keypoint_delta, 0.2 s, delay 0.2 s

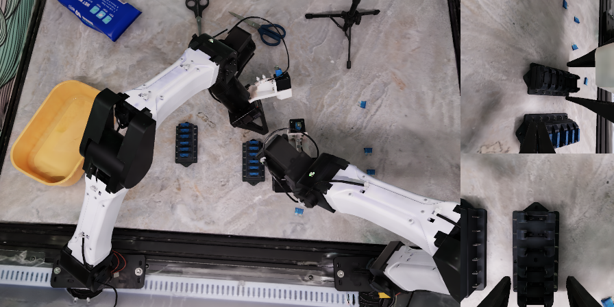R 118 814 221, 1 92 38, 100 -2 2, 55. L 51 783 311, 58 72 -39, 10 -53 -84, 0. Camera 845, -3 95 31, 100 3 0

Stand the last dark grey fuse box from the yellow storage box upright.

R501448494500503493501505487 L507501501500500500500500500
